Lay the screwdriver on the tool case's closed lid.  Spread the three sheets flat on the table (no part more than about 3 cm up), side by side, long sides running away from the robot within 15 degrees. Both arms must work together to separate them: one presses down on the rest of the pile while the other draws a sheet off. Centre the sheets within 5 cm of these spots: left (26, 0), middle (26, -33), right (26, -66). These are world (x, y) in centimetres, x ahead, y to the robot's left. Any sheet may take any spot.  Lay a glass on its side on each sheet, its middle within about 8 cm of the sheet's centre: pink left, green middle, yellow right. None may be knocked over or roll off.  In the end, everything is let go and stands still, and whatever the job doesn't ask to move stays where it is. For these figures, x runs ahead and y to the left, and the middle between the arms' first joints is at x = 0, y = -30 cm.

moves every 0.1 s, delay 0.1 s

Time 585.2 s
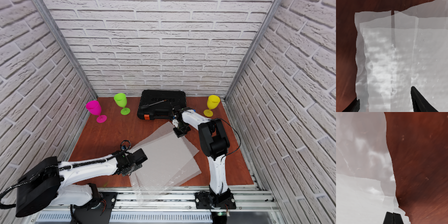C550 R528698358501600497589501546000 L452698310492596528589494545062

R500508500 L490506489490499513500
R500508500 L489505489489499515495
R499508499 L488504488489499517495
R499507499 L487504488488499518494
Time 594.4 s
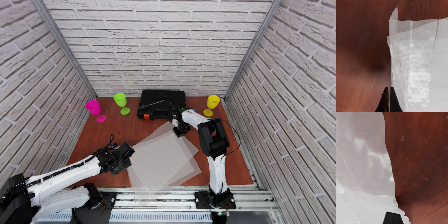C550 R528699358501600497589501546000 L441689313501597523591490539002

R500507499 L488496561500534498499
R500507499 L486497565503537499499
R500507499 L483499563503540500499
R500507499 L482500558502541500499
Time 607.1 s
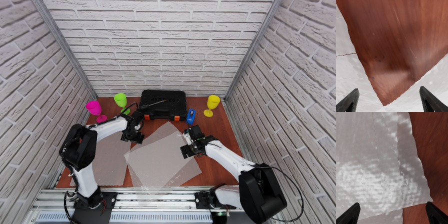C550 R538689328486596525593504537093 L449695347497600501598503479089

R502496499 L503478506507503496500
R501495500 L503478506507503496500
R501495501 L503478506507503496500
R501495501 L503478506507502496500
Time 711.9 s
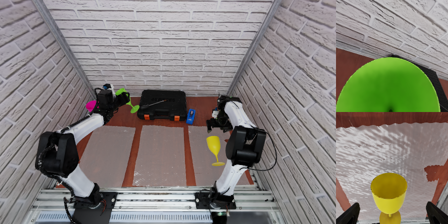C550 R581673352503600493600497498094 L434645404517538591586449505079

L552488442472494462490
L554489441471493464490
L555488440470493468490
L555485440470492471490
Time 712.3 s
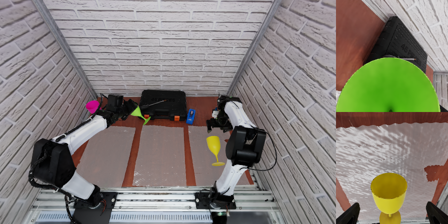C550 R581673352503600493600497498094 L453657382528568568565435538079

L555483438470492474490
L554483436469492477490
L553485433467492481490
L552487432465491484490
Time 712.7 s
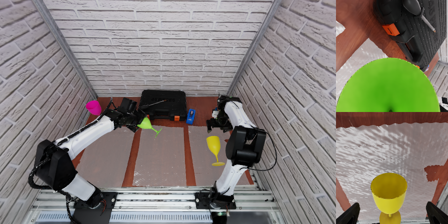C550 R581673352503600493600497498094 L470661360536585540554447565080

L548491432465491488490
L544495431464492492490
L527501454475496498490
L513505477486500502490
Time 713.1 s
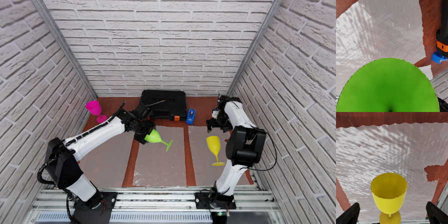C550 R581673352503600493600497498094 L483666338535593508550475583080

L504511496493501503490
L502513504496501502490
L505513507497501501490
L506513509498500501490
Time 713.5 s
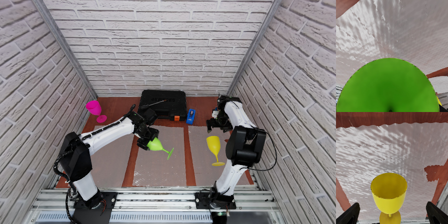C550 R581673352503600493600497498094 L482677334525597495553491584080

L506514509498500501490
L506514510498500500490
L507511511499500500490
L508508512500500499490
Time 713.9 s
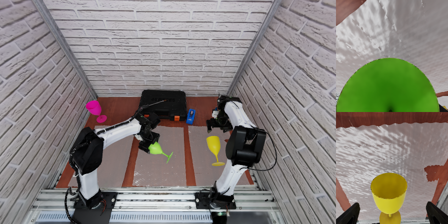C550 R581673352503600493600497498094 L481689333517597485554503584080

L510502514502500497490
L510496515503499496490
L510495514503499496490
L509498513503499497490
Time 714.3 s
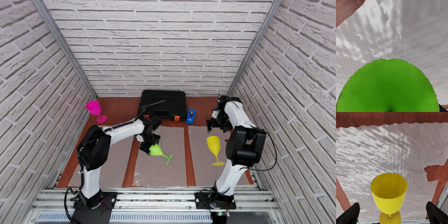C550 R581673352503600493600497498094 L481692333515597482554508584080

L508498513504499497490
L508497513504499497490
L508497513504499496490
L508497513504499496490
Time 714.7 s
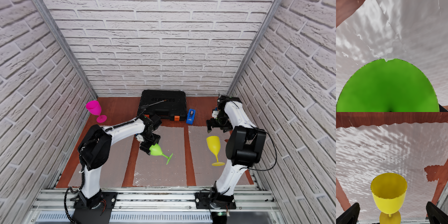C550 R581673352503600493600497498094 L481692333515597481554508584080

L508497513504499496515
L508497512504499496515
L508496512504499496512
L505490509504499497500
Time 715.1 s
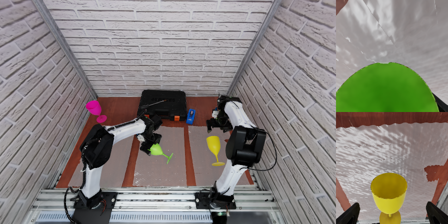C550 R581673352503600493600497498094 L483695335516597482554507584093

L503488506503500497500
L501489503
L500491501
L500491500
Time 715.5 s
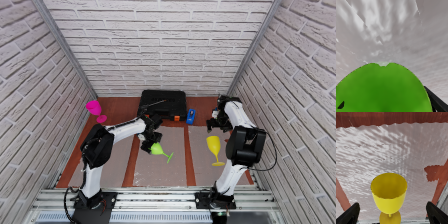C550 R581673352503600493600497498094 L483694336517597484553504584093

L500492499
L500493499
L500495498
L499498498
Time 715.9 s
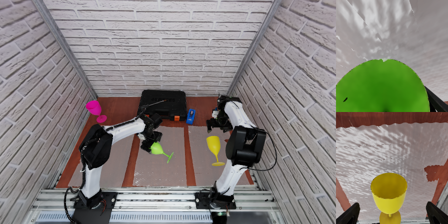C550 R581673352503600493600497498094 L484692337518597486553502585093

L499500498
hold
hold
hold
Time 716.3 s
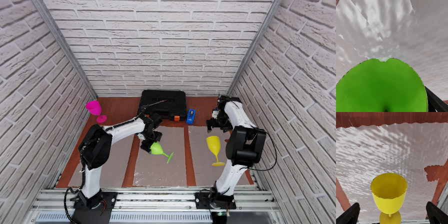C550 R581673352503600493600497498094 L483692336518597485554503584093

hold
L500497500501499500500
L499493501502499499500
L497482503504498497500
L494472504506497495500
L489460507511498493500
L486454509514499491500
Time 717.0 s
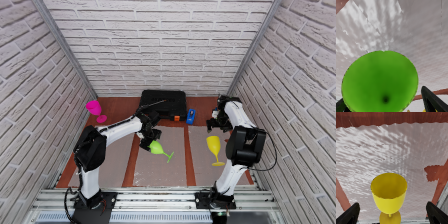C550 R581673352503600493600497498094 L482683338524597492552494585093

L478456522526506490500
L470461534536513490500
L453475548546519497500
L443483559553521504500
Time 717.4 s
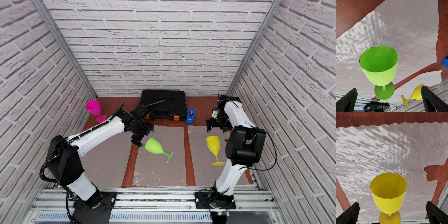C550 R581673352503600493600497498094 L472668343536592515555466576093

L434492561554518513500
L429495560552514520500
L427493556549511526500
L424489553547508530500
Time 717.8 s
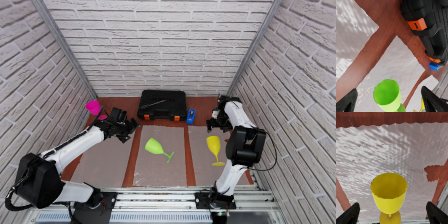C550 R581673352503600493600497498094 L451670354532584545567447552093

L422485549544505534500
L420481545542503537500
L419476541539501539500
L419471537536500541500
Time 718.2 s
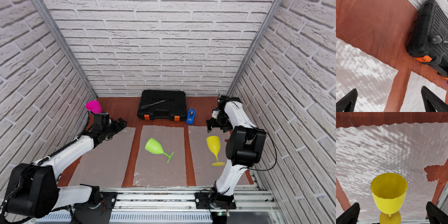C550 R581673352503600493600497498094 L422672365510568573585456530093

L421465534533499543500
L423461533531499544500
L429462533528501543500
L434467533524502541500
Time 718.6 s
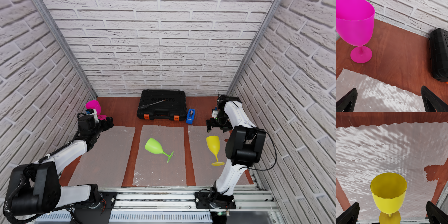C550 R581673352503600493600497498094 L397666373487547587596483523093

L452480526516502530500
L468489520510501519500
L485495513506500507500
L493499509504499500500
